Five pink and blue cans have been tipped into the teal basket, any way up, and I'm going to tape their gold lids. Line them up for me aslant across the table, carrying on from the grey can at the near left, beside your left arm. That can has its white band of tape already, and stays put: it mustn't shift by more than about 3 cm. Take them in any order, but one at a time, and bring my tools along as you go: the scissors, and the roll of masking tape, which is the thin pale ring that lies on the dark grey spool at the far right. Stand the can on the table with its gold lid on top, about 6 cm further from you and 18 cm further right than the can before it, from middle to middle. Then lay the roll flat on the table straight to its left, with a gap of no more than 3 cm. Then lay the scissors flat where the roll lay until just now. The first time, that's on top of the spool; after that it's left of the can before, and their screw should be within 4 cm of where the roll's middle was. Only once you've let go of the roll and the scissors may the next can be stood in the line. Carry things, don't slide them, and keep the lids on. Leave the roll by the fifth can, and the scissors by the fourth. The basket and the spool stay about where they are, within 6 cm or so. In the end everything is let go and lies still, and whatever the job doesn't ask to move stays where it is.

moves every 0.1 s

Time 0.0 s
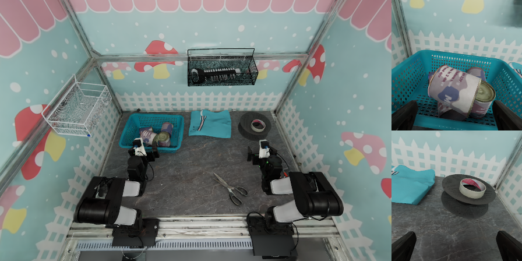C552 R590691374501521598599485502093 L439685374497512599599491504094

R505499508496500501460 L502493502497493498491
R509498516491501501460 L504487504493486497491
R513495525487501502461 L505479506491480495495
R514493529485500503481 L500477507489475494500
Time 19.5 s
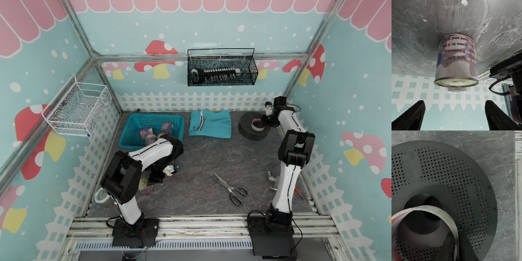C552 R614700423499589546600500501004 L445693330440577480530499405065

R498465494500500504496 L520490505510497480461
R497457490500500507496 L523489506512496477482
R496461488499499509496 L519494506510497481490
R487463480498499513496 L519496506509498482500
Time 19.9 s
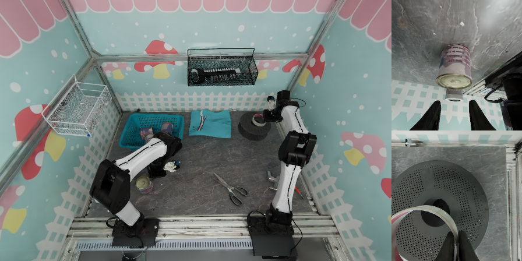C552 R613689424496587548600504502004 L450689330455588487534503406036

R481465473497499516496 L519497508509498481500
R477467469497499517496 L519496509509498481500
R470461466499499518496 L519495509510497480500
R466458464500499519496 L520495510510497480500
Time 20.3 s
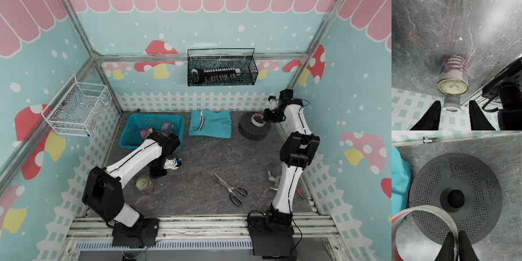C552 R607685417483588544598518502004 L454687330469595493537505407036

R466462464500499518496 L520495510510497481500
R463469465499498519496 L520495510510497480500
R461475463497498520496 L521495510511497480500
R461479465496498519496 L520495510510497481500
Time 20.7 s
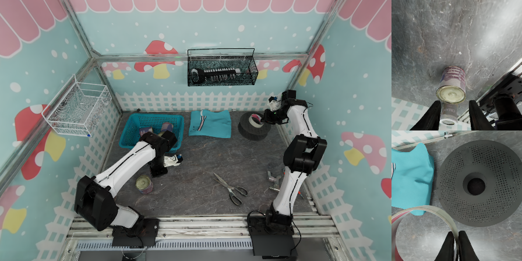C552 R599679408470585542594533501004 L459684331484599500540506409036

R458478464496497519496 L520496510510497480500
R455477463496497519496 L521496510511497480500
R458478464496497518496 L520496510510497481500
R457478463496497519496 L522494511511496480500
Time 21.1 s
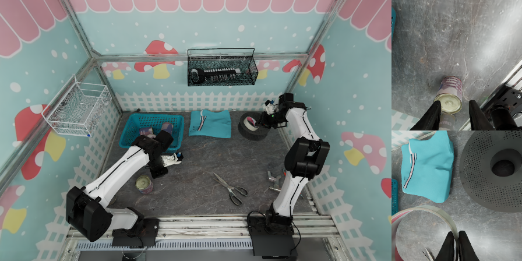C552 R588677400457582537588547501004 L463682331499600507543506410036

R457480463495497519496 L523493513512495479500
R460482464495498518496 L521494513511495479500
R459481464494497518496 L522492514512496479500
R458482463494497518496 L523490515512496478500
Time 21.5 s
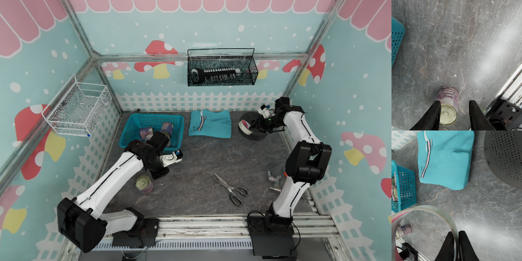C552 R578676391445577531581559498004 L467681332514598514547506412036

R461482465494497517496 L523490515512496479500
R460483463493497518496 L524489516513496478500
R459483463492497518496 L525488517513495477500
R463485465492497517496 L523488517513496479500
